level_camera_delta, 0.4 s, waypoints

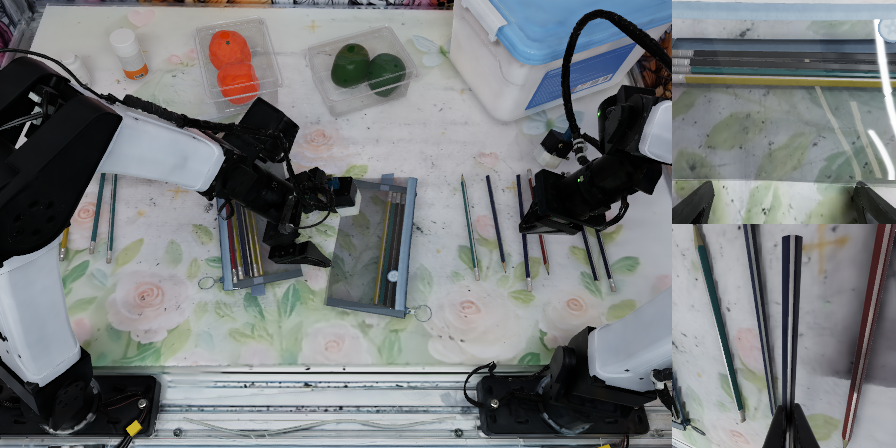R 290 662 366, -36 93 6, 93 37 -7, 6. L -1 691 365, 68 72 -11, -15 0 -99, 90. Camera 704, 2 88 48, 100 -2 0

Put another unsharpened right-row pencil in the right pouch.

R368491493511510570494 L500500500500500500501
